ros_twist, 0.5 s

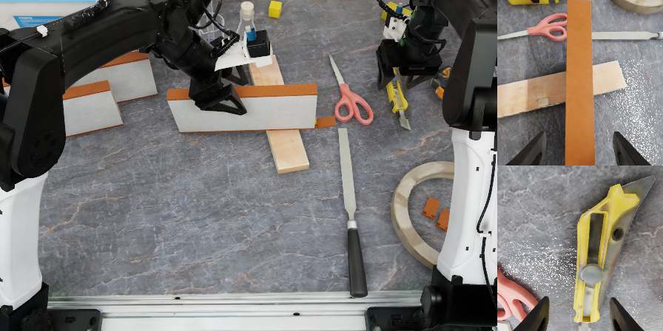R 473 -324 35, -1 5 -100, 7 -100 -5, 56. L 378 -9 114, -4 -64 -77, -100 5 1, 64. Camera -119 -8 727, 50 -2 -87, -1 -100 2

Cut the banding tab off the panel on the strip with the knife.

right_twist: {linear: {x: -0.001, y: -0.003, z: -0.011}, angular: {x: 0.00, y: 0.00, z: -0.01}}
right_gripper: {position: 0.056}
left_twist: {linear: {x: 0.000, y: 0.000, z: 0.001}, angular: {x: 0.00, y: 0.00, z: 0.00}}
left_gripper: {position: 0.065}
